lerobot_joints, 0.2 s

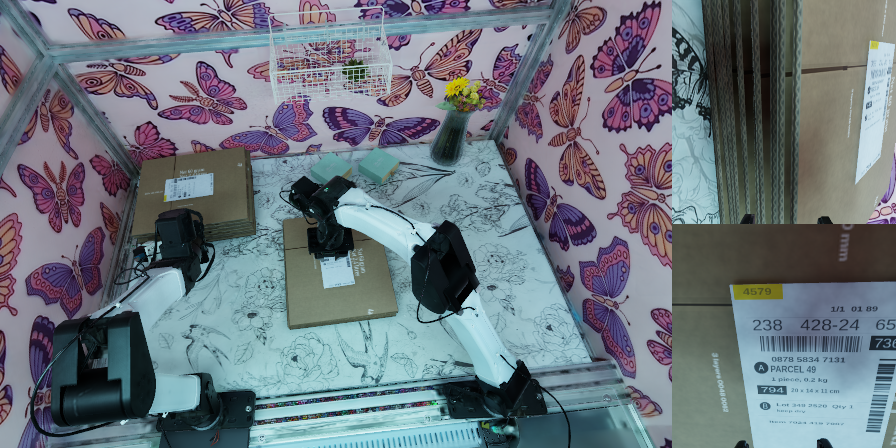R joints 45 135 122 -75 -3 41, 323 35 79, -2 8 -100, 8 -99 -8, 32. L joints 4 83 39 4 -13 -92, 386 372 113, 73 28 -63, 63 9 77, 30. Camera -82 12 876, 53 0 -85, -4 -100 -3
{"right_j1.pos": 45.4, "right_j2.pos": 135.2, "right_j3.pos": 122.2, "right_j4.pos": -74.6, "right_j5.pos": -2.9, "right_j6.pos": 41.0, "right_grip.pos": 34, "left_j1.pos": 4.4, "left_j2.pos": 82.8, "left_j3.pos": 38.8, "left_j4.pos": 4.4, "left_j5.pos": -13.4, "left_j6.pos": -91.9, "left_grip.pos": 31}

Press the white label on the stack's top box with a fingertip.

{"right_j1.pos": 45.4, "right_j2.pos": 135.2, "right_j3.pos": 120.5, "right_j4.pos": -72.9, "right_j5.pos": -2.9, "right_j6.pos": 41.0, "right_grip.pos": 34, "left_j1.pos": 4.4, "left_j2.pos": 82.8, "left_j3.pos": 38.8, "left_j4.pos": 4.5, "left_j5.pos": -13.4, "left_j6.pos": -91.9, "left_grip.pos": 32}
